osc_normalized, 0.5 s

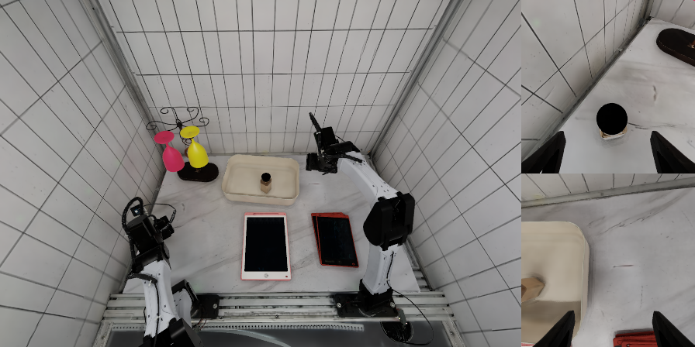R 482 -189 201, 51 -1 -86, -10 -99 -5, 71. L 239 455 153, 68 45 -57, 55 -84 0, 78. Camera -119 51 892, 63 0 -77, -1 -100 -1

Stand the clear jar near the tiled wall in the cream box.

[0.000, 0.000, 0.000, 0.000, 0.000, 0.000, -0.53, 0.001, -0.004, 0.009, 0.000, 0.000, 0.000, -0.68]
